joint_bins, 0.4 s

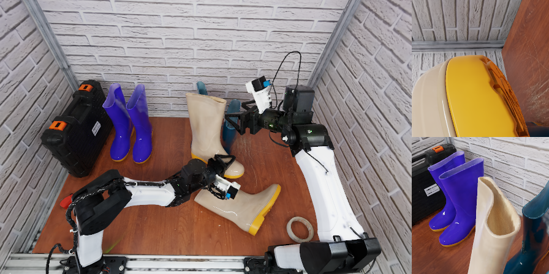R joints 6 79 93 -38 -43 -9, 366 -155 421, 60 74 -31, 74 -66 -14, 89. L joints -55 112 62 41 0 88, 319 -158 188, 56 -82 -15, -12 9 -99, 71. Camera -111 -42 868, 64 -3 -77, 0 -100 4

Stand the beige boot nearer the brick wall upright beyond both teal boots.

129 130 128 128 128 128 244 128 128 129 127 128 128 84
